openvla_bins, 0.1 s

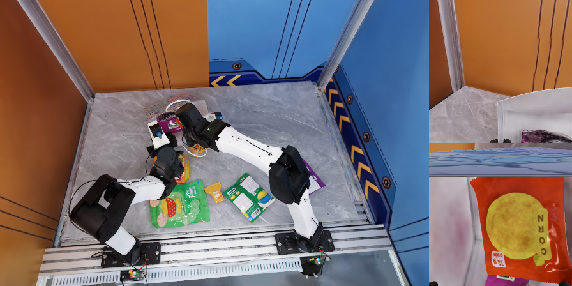R -107 -75 937, -37 -25 90, 28 89 37, 84. L -218 -50 889, -49 -77 41, 87 -42 25, 3. Camera 954, -1 -51 -86

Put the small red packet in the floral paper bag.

128 128 128 128 128 128 233 128 128 128 128 128 128 0
